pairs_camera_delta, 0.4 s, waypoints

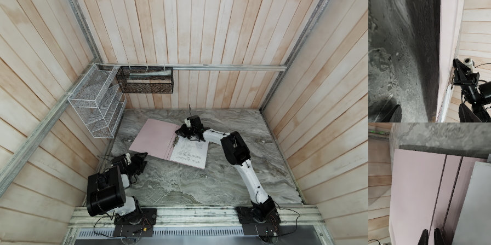R -50 67 1052, -81 7 58, 51 58 64, 6. L -235 216 908, 43 -33 84, 18 -88 -44, 63. Camera 876, 1 -65 -76

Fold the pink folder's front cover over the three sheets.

R: position x=+0 y=+0 z=+0 rotation rx=+0.0 ry=-0.1 rz=+0.0 grip=-6 | L: position x=+2 y=-12 z=-1 rotation rx=+0.5 ry=-0.3 rz=+0.2 grip=+1
